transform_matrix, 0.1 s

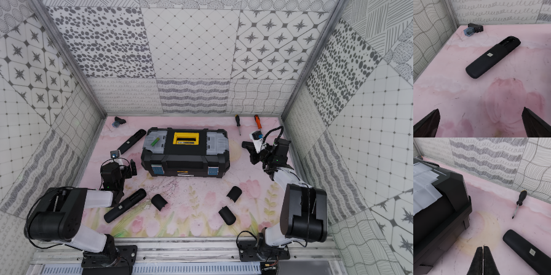R 416 -284 151, 77 48 -42, 54 -84 2, 0. L 381 332 74, 87 24 -43, 20 -97 -12, 92. Camera -86 -51 896, 60 -4 -80, -3 -100 2
right matrix: 0.345 0.538 0.769 0.416 0.241 -0.843 0.481 -0.284 0.907 0.019 -0.421 0.151; gripper: 0.000
left matrix: 0.447 0.205 0.871 0.381 -0.015 -0.972 0.236 0.332 0.895 -0.119 -0.431 0.074; gripper: 0.092

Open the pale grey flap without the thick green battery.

right matrix: 0.275 0.743 0.610 0.409 0.294 -0.669 0.682 -0.250 0.915 -0.008 -0.403 0.151
